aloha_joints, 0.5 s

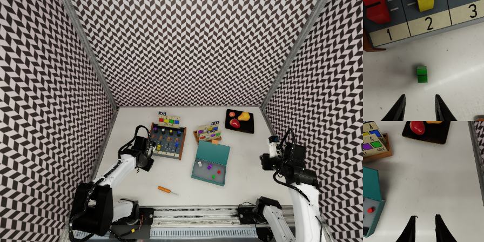R joints -18 40 44 -53 -12 -14, 215 -334 187, 65 0 -76, 0 -100 0, 24. L joints -10 72 39 -39 0 15, 246 260 59, 29 -7 -95, -43 -90 -6, 38. Camera -123 71 879, 64 0 -77, -1 -100 0
[-0.172, 1.248, 0.676, -0.682, 0.005, 0.270, 0.41, -0.306, 0.695, 0.767, -0.933, -0.214, -0.241, 0.27]

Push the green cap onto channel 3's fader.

[-0.148, 1.238, 0.654, -0.634, 0.056, 0.186, 0.42, -0.306, 0.695, 0.767, -0.933, -0.214, -0.241, 0.27]
